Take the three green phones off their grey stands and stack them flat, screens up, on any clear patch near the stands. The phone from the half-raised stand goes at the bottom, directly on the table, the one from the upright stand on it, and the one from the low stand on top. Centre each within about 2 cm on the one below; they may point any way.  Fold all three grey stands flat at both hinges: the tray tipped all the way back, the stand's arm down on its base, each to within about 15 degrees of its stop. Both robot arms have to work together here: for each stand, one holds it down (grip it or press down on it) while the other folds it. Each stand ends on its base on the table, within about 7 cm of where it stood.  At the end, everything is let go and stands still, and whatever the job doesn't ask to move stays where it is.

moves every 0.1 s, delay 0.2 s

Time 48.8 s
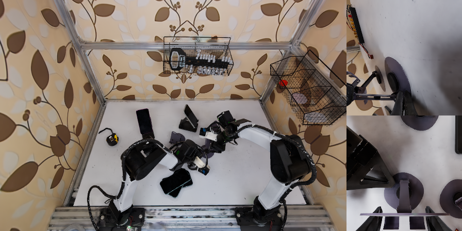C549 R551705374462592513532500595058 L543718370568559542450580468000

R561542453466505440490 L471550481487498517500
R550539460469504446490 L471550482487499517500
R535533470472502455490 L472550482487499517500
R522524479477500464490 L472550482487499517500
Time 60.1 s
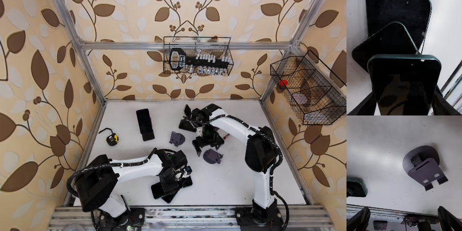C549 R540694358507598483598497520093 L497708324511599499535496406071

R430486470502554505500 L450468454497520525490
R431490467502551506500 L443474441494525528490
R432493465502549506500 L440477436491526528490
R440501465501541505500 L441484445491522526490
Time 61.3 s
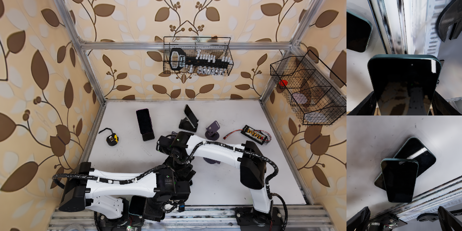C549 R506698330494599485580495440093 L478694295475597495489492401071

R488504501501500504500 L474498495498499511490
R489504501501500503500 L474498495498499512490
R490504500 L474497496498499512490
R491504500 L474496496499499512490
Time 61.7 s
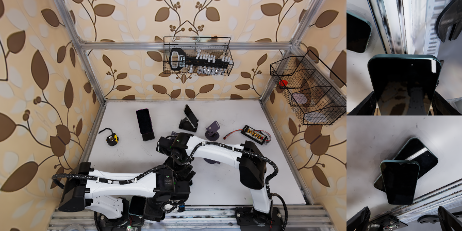C549 R506700330494599485580496440093 L478694295475597494489491401071

R494504500 L474496496499500512490
R496504501 L474496497499500512490
R498504501 L474495497499499512490
R499503500 L474495497499499512490
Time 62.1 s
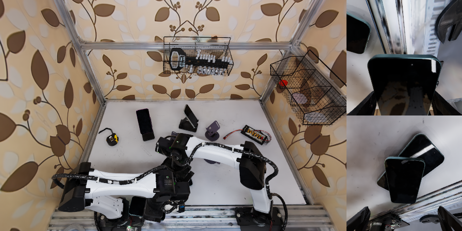C549 R504700330491599486580499440093 L478694295476597494489491401071

L474495497499499512490
L474495497499499512490
L474495497499499512490
L474495497499499512490
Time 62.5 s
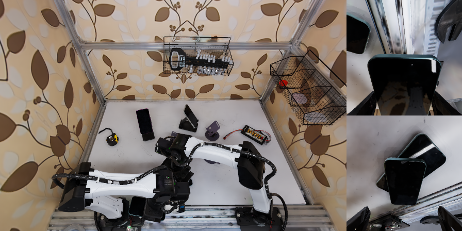C549 R504701330492599486580498440093 L478695295476597494489491401071

L474495497499499512490
L474495497499499512490
R500500500 L500500500500500500490
R500500500
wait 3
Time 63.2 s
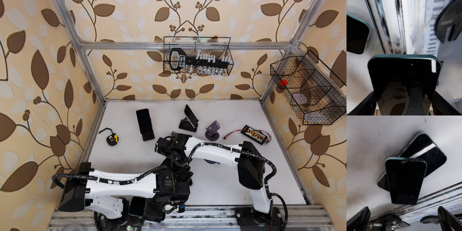C549 R503701330491599486580498440093 L478695295476597494489491401071

R497510500502502499500 L506499500
R494520499503503498500 L512500500
R494527498503503498500 L516499500
R497532498503502497500 L521498500
R501532501502502498500 L521496501501500496490
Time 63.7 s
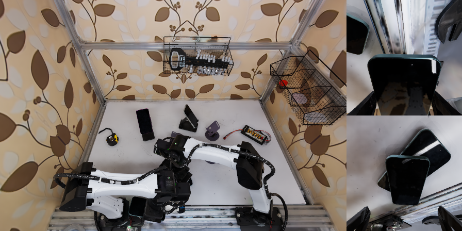C549 R502703329491599486579499439093 L478695295473596494489490401071

R502529503 L518496502501500495490
R505527502502501498500 L515497502501500495490
R507526501501500497500 L514497502501500495490
R507519502502500497500 L514497502501500495490
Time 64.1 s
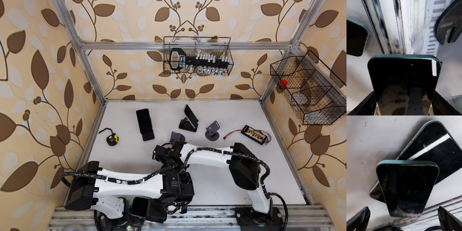C549 R501711327493599486579497438093 L479695294471596493489490401071

R506513502 L514497502501500495490
R505507502 L513498502501500496490
R505506502 L510499501501500497490
R506506502 L507500501
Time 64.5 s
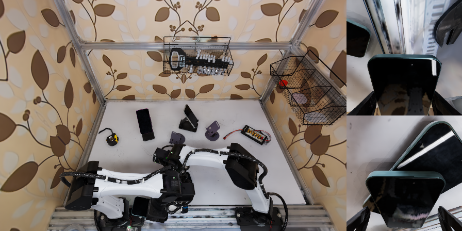C549 R502715327494599486579496438093 L481695294473596494489490401071

R506506502 L504501501
R505504502 L502500501
R503502502
R502501501
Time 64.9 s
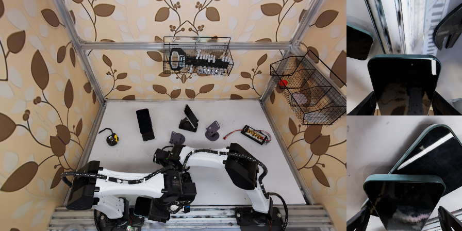C549 R502716327495599487579496438093 L483695295475597494489491401071

hold
hold
hold
R501500500500500500460
R501500500500500500460
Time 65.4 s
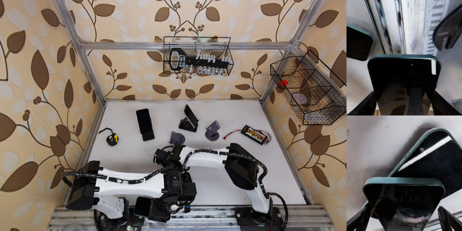C549 R503717328495599488579496438093 L483695295475597494489491401071

R502499499499500499460
R503499499499500499460
R503499499499500499460
R503499499499500499460
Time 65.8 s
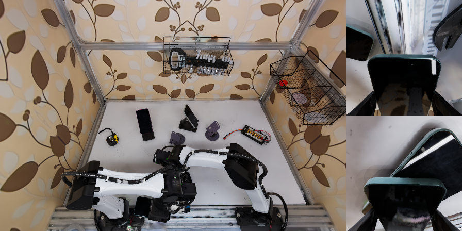C549 R502717328495599488579497438071 L483695295475597494489491401071

R501482501500499501490
R499466503501498503490
R507469511501498503490
R511473521502498505490
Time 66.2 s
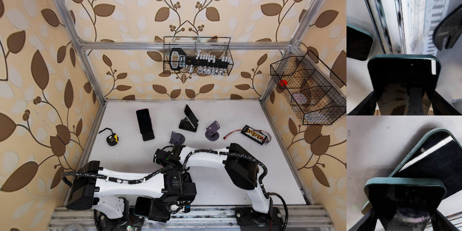C549 R503717328496599488579495438071 L483695295475597494489491401071

R509485524502499506490
R507497521502500506490
R502508510501499503490
R496511504501498503490
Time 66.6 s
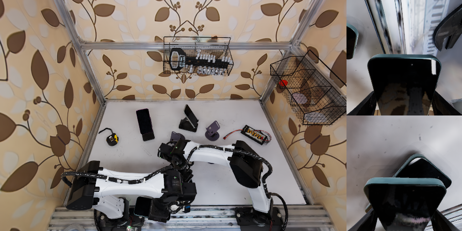C549 R510714333498599487577493437071 L483695295475597494489491401071

R490504503501498505490
R491503503501498504490
R493502503501499503490
R494502503501499502490
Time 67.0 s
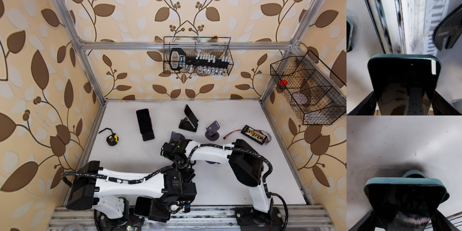C549 R511716333497599486578493437071 L483695295475597494489491401071

R494502503501499502490
R494502503501499502490
R494502503
R496502502
R497501502
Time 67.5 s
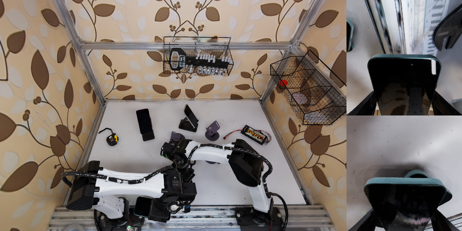C549 R510716334496599486578494438071 L483695295475597494489491401071

R498501501
hold
hold
R500500501500500500516
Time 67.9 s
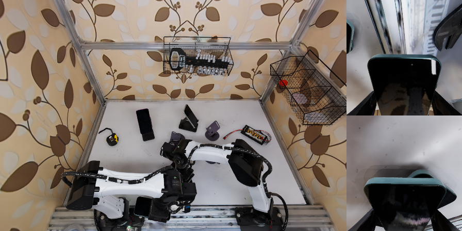C549 R509716334495599487578496438071 L483695295475597494489491401071

R501499500500500500516
R501483500500500501522
R500467501501499502508
R498456505503496504500
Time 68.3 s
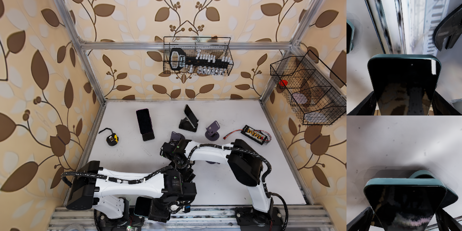C549 R509717334495599487578495438087 L483695295475597494489491401071

R497450509505492507500
R505454516508485511500 L505501508500498500490
R511459522510478514500 L510501516501495499490
R517458536515471519500 L519502529502489499490
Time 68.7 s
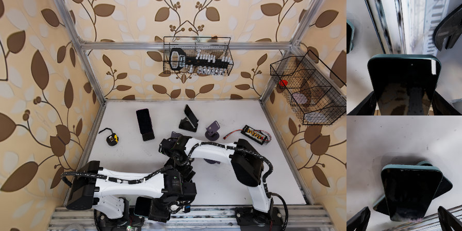C549 R507710335494599488581498442093 L483694295475597494489491401071

R518457545518466524500 L526505539503485500490
R516459552522462528500 L536509551505482498490
R512460556524460531500 L543511559506480495490
R511473553524461531500 L544515560508481489490
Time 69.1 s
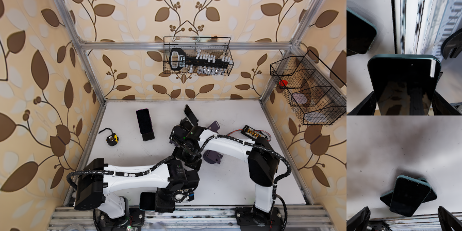C549 R516699349478598498592520467093 L490694305478597491507492401071

R510483551523463530500 L544519557509483485490
R509492542519469526500 L536521548509486485490
R506495537516474523500 L533521543509487485490
R503497527512481517500 L523518532507490489490
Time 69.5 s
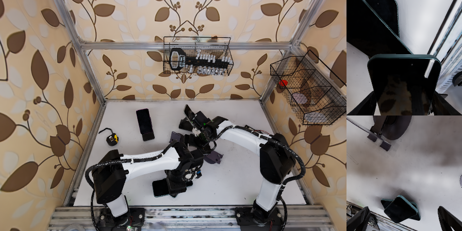C549 R524697365459591503591541494093 L500698320488599493524496403071

R502501519507488513500 L513517523504493493490
R497497508504492510500 L505515513502496498490
R494492503503494509500 L501514507
R492490500503495508500 L500512504
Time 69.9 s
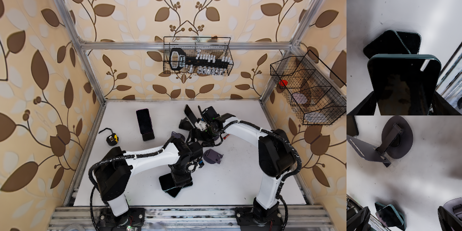C549 R529700374449586504586551509093 L507700328499600498533499406071

R492490500503496507500 L500511504
R493490500502497507500 L499511504
R493491501502498506500 L499511503
R495492500502498505500 L499510503
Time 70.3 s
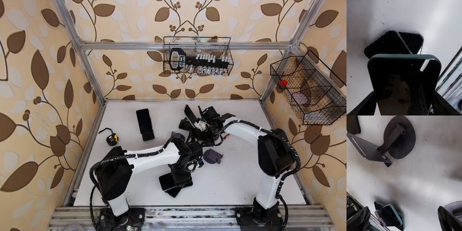C549 R529700374447585504584552512093 L507701329499600498534499406071

R497493500502499504500 L500506503
R498494500501499503500 L500502503
R499494501
R499493501
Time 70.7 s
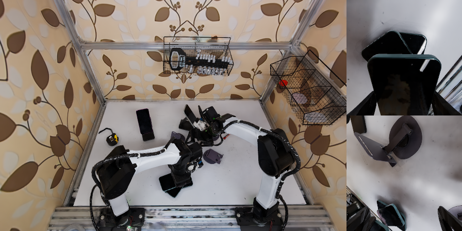C549 R527699374444583503582555514093 L507704329498600498534499406071

R500494501
R500494501
R500495501
R500497501
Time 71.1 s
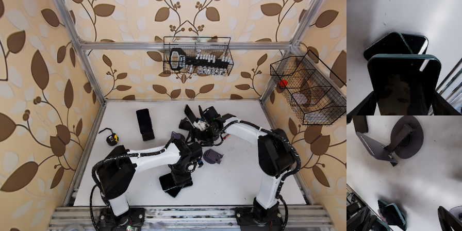C549 R527699374443582503581556514093 L507704330499600498535499406071

hold
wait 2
L509507504501500495490
L518514508502500490490
L518519507502500490490
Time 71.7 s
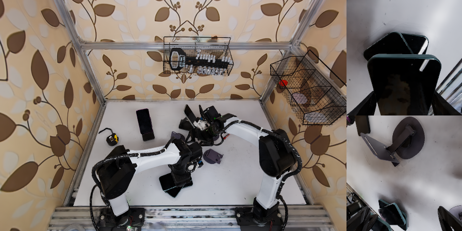C549 R527698374442582503581557515093 L506704330498600498535499406071

L517520506501501491490
L511519502500501495490
L505519499498501498490
L504512499
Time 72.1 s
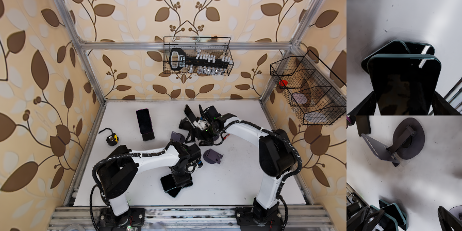C549 R527698375442582503581557515093 L508710331503600501535500406071

L505506499
L507502500499501497490
L506502499
L505502499
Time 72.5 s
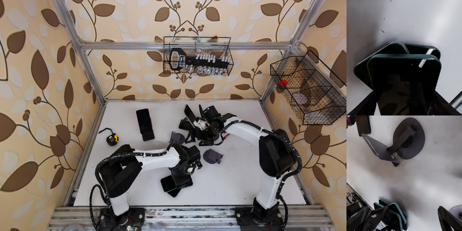C549 R527698374442582503581557515093 L508713331503600500536499407071

L504502498
L502501499
L501501499
hold
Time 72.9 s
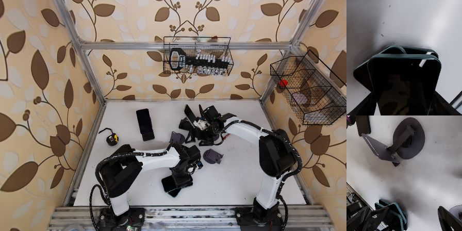C549 R527698374442582503581557515093 L509713331505600500535498407071

hold
hold
R500498505508495500500 L499499499500500501516
R500494510517489500500 L497496498499500501516
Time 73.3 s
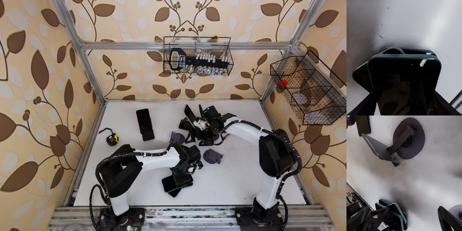C549 R527698374442582503581557515093 L509713331505600499535498406071

R502490515526482500500 L500481500500500500522
R503487518533478500500 L502466501501500498509
R506490518538473499500 L507456509505498494494
R507495517540470497500 L510451515508496489490
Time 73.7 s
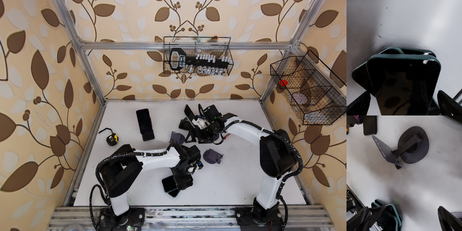C549 R527696377441580508578554531093 L509713331505600498535497406091

R506498515540468495500 L505458525512491484494
R505498514540467494500 L500467534515487480500
R503496511539467492500 L496468548520482473500
R502494508538466491500 L496465557524478468500
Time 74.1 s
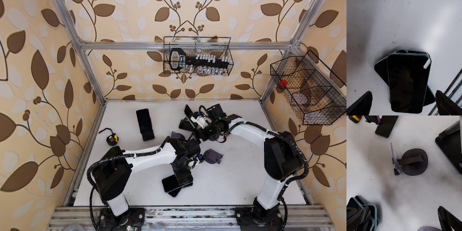C549 R529693381438576518564536568093 L511703335514599505538499408084

R498487508538466490500 L497460563529477463500
R495483509539466489500 L500456564533478461500
R492482510539466489460 L499460557533481463500
R489480512540466489460 L500462552532483465500
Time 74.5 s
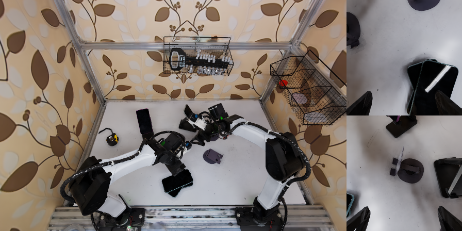C549 R529691384436573523537504593093 L505699349535589528557503418084

R487486512541465490460 L502464546531486468500
R485495510540465490460 L502463541531488469500
R485505508539464492460 L503465537530490472500
R485514508538464493476 L503466534529490473500
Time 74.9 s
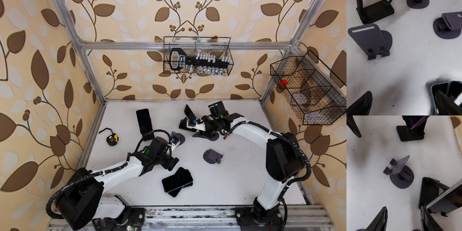C549 R528687387434570527504468595034 L500700359548570552571504429084

R485524507536464494495 L504465533528491474500
R485532505534465495500 L502465531527491475500
R486535504531468496500 L500463530527492476500
R487533505528472498500 L500460529527492477500
